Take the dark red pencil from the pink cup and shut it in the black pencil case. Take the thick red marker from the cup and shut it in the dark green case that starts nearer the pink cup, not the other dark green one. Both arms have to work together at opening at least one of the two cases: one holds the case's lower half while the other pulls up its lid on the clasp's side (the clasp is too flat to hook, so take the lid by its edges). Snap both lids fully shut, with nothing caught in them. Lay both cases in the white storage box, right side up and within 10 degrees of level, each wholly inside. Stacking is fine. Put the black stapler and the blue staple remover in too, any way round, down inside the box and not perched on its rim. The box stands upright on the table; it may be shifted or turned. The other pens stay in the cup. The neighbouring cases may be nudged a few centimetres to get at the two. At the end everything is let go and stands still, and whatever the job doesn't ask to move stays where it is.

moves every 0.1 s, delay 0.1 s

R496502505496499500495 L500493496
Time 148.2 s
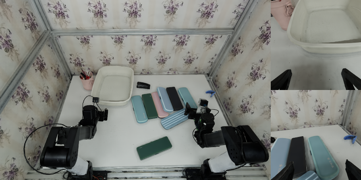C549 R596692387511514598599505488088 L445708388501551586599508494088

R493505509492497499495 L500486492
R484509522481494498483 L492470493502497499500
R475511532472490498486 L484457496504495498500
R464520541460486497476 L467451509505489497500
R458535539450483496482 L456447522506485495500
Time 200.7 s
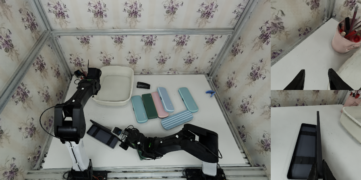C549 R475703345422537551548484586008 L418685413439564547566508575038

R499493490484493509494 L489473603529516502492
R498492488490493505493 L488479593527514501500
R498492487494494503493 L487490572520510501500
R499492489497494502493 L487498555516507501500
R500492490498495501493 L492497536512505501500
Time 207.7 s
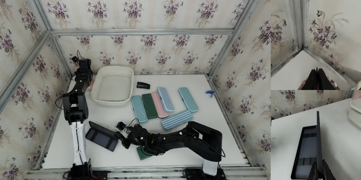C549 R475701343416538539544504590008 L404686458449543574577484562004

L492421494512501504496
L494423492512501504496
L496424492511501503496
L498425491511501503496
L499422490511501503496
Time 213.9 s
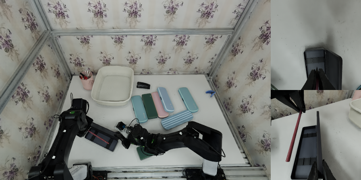C549 R475701343416538539544504590008 L434700348489596524547484587004

L514529506500497494496
L510516505501497496496
L506506503502498497496
L504500500
L503499497
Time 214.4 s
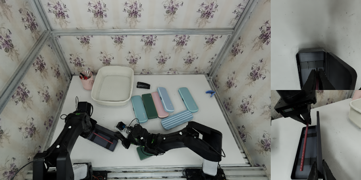C549 R475701343416538539544504590008 L437709351494597523544482588004

L502500495
L502500494
L502499494
L501499495
L501499496
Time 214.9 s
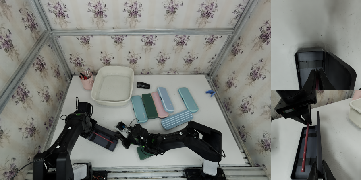C549 R475701343416538539544504590008 L438709351494597524543481588004

L500500497
L500501497
hold
hold
hold
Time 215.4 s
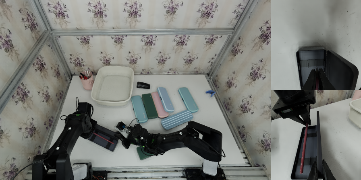C549 R475701343416538539544504590008 L438709350495597523543481588004

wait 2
L499506501500500498496
L499512500501501496496
L500517501501501494496
L500516504502501493496
L500512507503502493496
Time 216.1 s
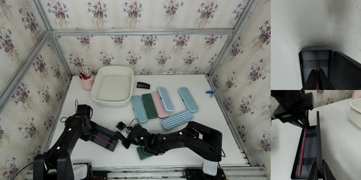C549 R475701343416538539544504590008 L438713348498598522542481589005

L500510508503503495496
L501509507503503495496
L501509506503503496496
L500510506502502496496
L500510506502502496496
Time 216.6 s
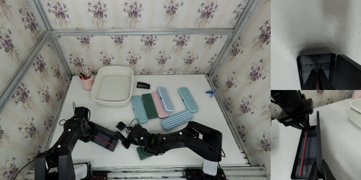C549 R475701343416538539544504590008 L438716348504597524541477588005

L499508506502502496496
L499505505502502497496
L499503505502502498496
L500502505
L500502504
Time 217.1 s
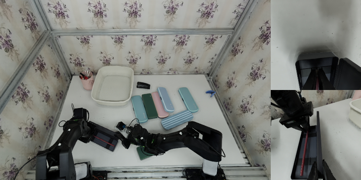C549 R475701343416538539544504590008 L438718349507597524541475588005

L499502504
L499502503
L499502503
L499500502
hold
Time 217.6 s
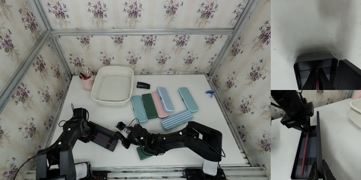C549 R475701343416538539544504590008 L438719349508597525541474587005

hold
hold
hold
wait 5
L500500500500500500516
L500500500500500500516
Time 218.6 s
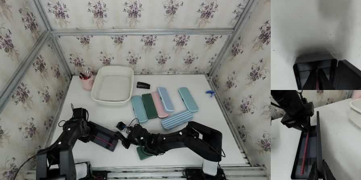C549 R475701343416538539544504590008 L438719349508596525542474587006

L500500500500500500512
hold
L500491500
L500482500
L503468499499499504500
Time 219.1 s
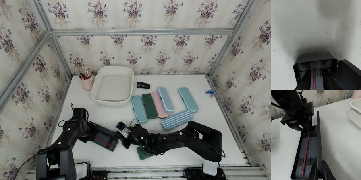C549 R475701343416538539544504590008 L438718349508597524542475587019

L505456499500499509500
R499500498505500497494 L512456492499497518500
R498500496509501495494 L515464483496494526500
R496501493519502490494 L514471477494490533494
R494502488527502486494 L507471476495487537494
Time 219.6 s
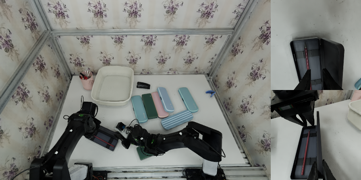C549 R475701343417538541544499590008 L446705349495597525550481584018

R493505486533502483494 L498473480498485534495
R493507489536503481494 L492476483500485530500
R491511490537503480494 L487481489502487521500
R490514490538502480494 L487485495504490514500
R491516490538502480494 L489489498504493508500
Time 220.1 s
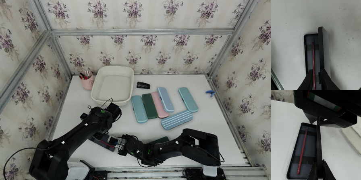C549 R472702336424534556540457581008 L450699344462591519546501589012

R494516494538503481494 L492491498503496506500
R495512498533504484494 L494492498502498505500
R497510500527504487494 L495493498501499505500
R499507503517504491516 L496494499501500504500
R500504504510503495516 L497496499
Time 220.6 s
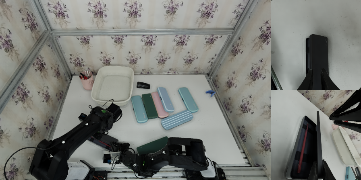C549 R469707332429524567528423557009 L448697343457588519542501591012

R499503503506503497513 L498498500
R498505502503502498500
R505504494502501498500
R512503486
R522491476
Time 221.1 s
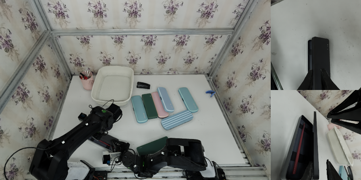C549 R470705332431520570528419551022 L447696343455587519542502591012

R530478470
R534463486496505502508
R537462503491510504508
R543487536482519505506
R549511560475525504500
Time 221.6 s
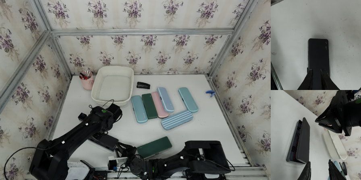C549 R479692324431518570533422553030 L447696343455587519542502591012

R553528576470530504500
R554533576467530505500
R550528569466527508500
R544521566466526512500
R542517565465526514500
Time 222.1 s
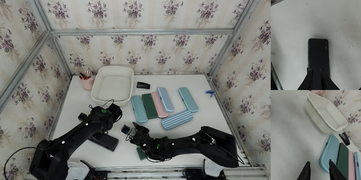C549 R500696357460538584563445555031 L447696343455587519542502591012

R542519563465526514500
R542522561464525514500 L507506497
R542530558462525512500 L513511494
R540537552461523510500 L520519490
R539538546462522510500 L522527486499497500500
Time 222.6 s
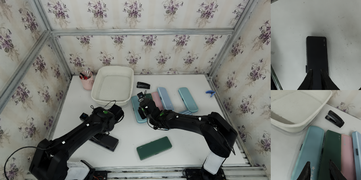C549 R517695390480558579591480537031 L450697343456587522545500589012

R530535527468516507500 L519529484498496500500
R521531512473512505500 L517527485498495500500
R512527495480506502500 L510519489499494499500
R503523488485502501500 L503513492499495499500
R503519487489500499500 L498509493499495500500
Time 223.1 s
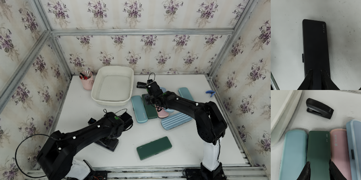C549 R527700405487575565598498521031 L458703340457587522546500589012

R503516490491500499500 L497508493498496501500
R503514492492500499500 L497507493498497501500
R502513493493501499500 L497507493498498501500
R502511494494500499500 L497506494498498501500
R501508496496500499500 L498504496
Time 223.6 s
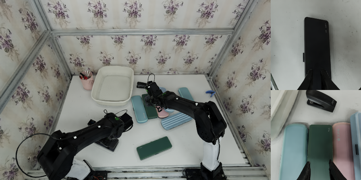C549 R527703402487579560598500521031 L458705339456587521543500590012

R501504498 L499502498
hold
hold
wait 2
R499500509 L501508501
R497501516501501500500 L502515502499499500500
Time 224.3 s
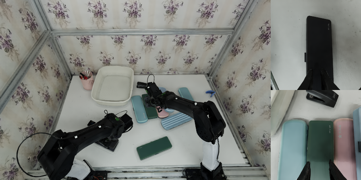C549 R527704401488581558598500521031 L458706338456587520542501591012

R496504529 L502520502
R497507537501502499500 L503520502
R498507537 L503516503
R498508537500501498500 L503516503502499498500
R497507536500501498500 L503519502
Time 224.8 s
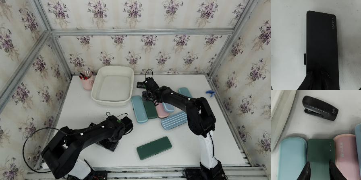C549 R525706415489579560598501518031 L457712338454587518541503591012

R496507536 L503520502
R497511536499500498494 L504513503502499498500
R498514535498500497494 L504509503502499497500
R499513526498500497500 L505508503502499497500
R502521511497499497500 L505508503502499497500
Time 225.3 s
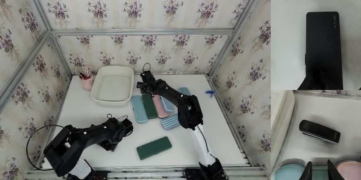C549 R522708432489578562599502515026 L457715337453586518541504591012

R504527499497499497500 L505508503501499497500
R503530497498498497500 L506502507501499497512
R502534497499498498500 L508495510501499497512
R500526499 L509495511501500496523
R500516501 L510494511502500496517
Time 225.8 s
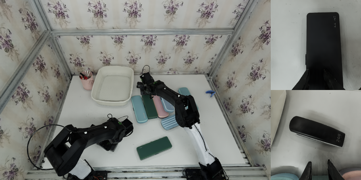C549 R523716433491580559599500514026 L457715337453586518541504591027

R499508503 L506495508501500497525
R500506501 L504495507501500498517
R500507500 L503496506501500498509
R501507500 L502496506
R501507499 L502496506
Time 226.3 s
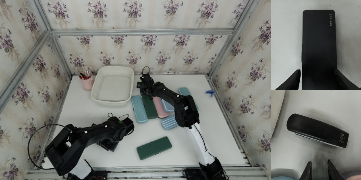C549 R522718433491579560599501515026 L458715338454587518541502591055

R501505500 L502496506
R502503493 L502496505501500499516
R504502486 L502497503500501500516
R506501475 L501499502500501500525
R510501464495501498500 L500500500500500500517
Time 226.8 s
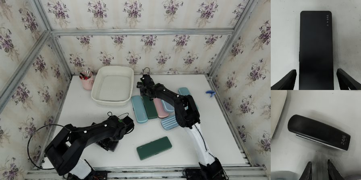C549 R522718434489577563599501516026 L459714340456588519541501591074

R511501458495501498500 L499508500500500500509
R508502454495501498500 L499516500
R507502451495501498500 L499524499
R506502451496502498500 L498529498
R507503451496502498500 L499521499
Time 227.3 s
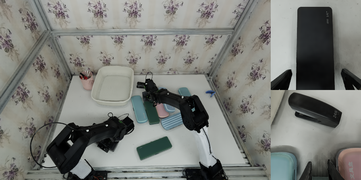C549 R526717421489577563599501517026 L459718340455588519541501591087

R508503451495502498500 L500512500
R508503455495502498500 L500506500
R509504457495502498500 L498504498
R507505468495502498500 L497504497
R506506478495502498500 L497504496
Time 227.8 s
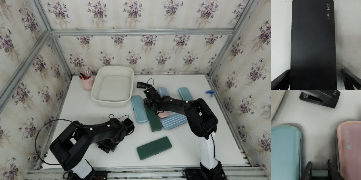C549 R527716407489576564599501517026 L460721341456588520541500591087

R505497487495502498500 L497503497499500501460
R504488490495502498500 L499501498500500501460
R504474493495502498500 L500500499500500501460
R503460496495502498500 L500500499500500501460
R504459483495502499510 L500500499500500501460
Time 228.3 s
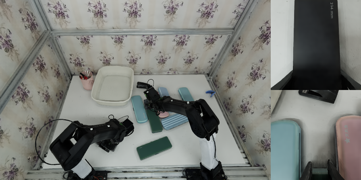C549 R528715405491579561599499517026 L459722340456588519541501591068

R505462470496502500510 L499500500500500501460
R506472468496501501506
R506480461495501501513
R507487457495502500512
R507490456495502500507
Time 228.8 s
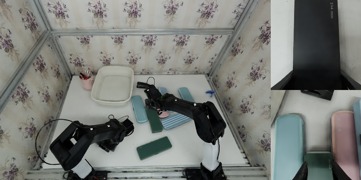C549 R530708397492582556599498517044 L459722340456588519541501591068

R506487455495502501513
R506484456496502501512
R507485460496503501506
R508487457496502501513
R509488455495503501513
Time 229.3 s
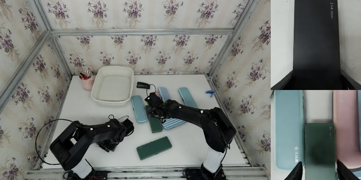C549 R532708381493587549598498517061 L459722340456588519541501591068

R509490457495503500507
R508489461496503501512
R508490465496503501512
R509491467496503500507
R507490472497503500500
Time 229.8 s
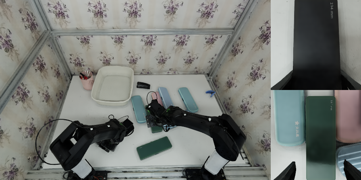C549 R534708366494590544598498517082 L459722340455588519541501591068

R506490476497502501500
R506491482498502501500
R506491484498502501505
R504491485499502501505
R504491484
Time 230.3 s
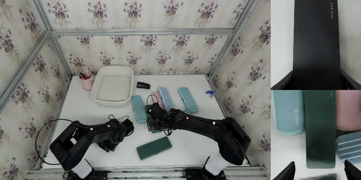C549 R535708360495591541599498517086 L459722340455587519541501591068

R504491484499502500500
R505490485
R505490487
R505490490
R505490492
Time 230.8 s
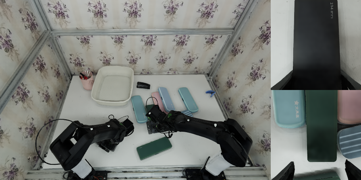C549 R535708357495592540599498517087 L459722340455587519541501591068

R505491494
R505491494
R504490494
R504490495
R503491496
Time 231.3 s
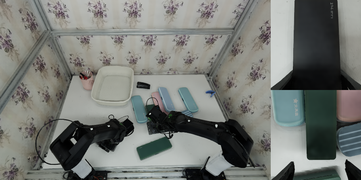C549 R536708355495592539599499516087 L459722340455587519541501591068

R503495498
R503499499
R502500501
R501499502
hold
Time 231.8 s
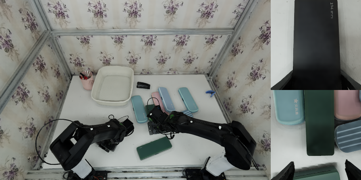C549 R536706354495592539599499515087 L459722340455587519541501591068

hold
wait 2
R499505502501499501500
R498510503503499501500
R498516503504499501500
R497518504505499502500
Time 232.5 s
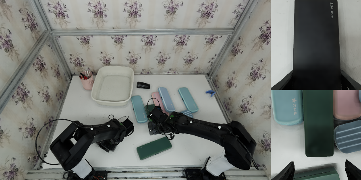C549 R537708354496591541599498515087 L459722340455587519541501591068

R495522505504499502500
R494524505504499502500
R494522505503499502500
R494522504
R494518504
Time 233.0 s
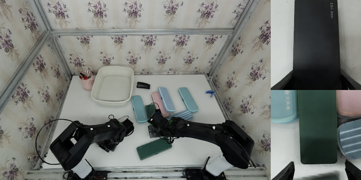C549 R537715354495590543599498515087 L459722340455587519541501591068

R495515504
R496511503
R496508503
R496507505
R497507507
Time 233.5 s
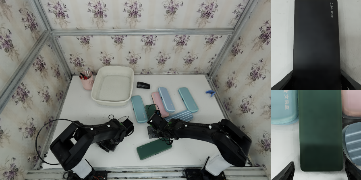C549 R536718355493589545599500515087 L459722340455587519541501591068

R497506508
R496504510
R494502512
R493501514
R494500512
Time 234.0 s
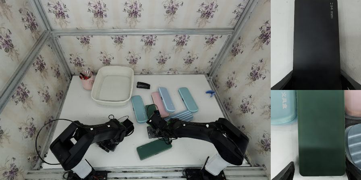C549 R536719356495590544599498515087 L459722340455587519541501591068

R494501509
R495501506
R495501506
R495501506500498501460
R495501506500499501460
